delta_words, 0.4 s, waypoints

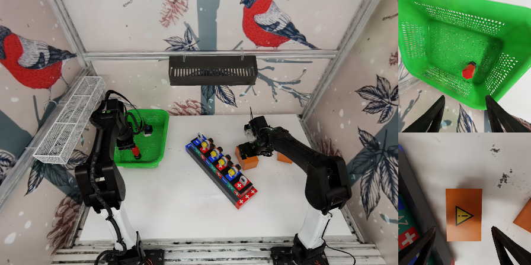R 243 790 534, -9 93 34, 96 -1 28, 90. L -314 716 547, -4 94 33, 26 33 -91, 66. Camera 887, 0 77 64, 100 0 0

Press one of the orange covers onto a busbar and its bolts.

R left 4 down 52 away 15 tipnear 2 cw 1 open 1 L right 1 up 2 tipaway 0 open 1
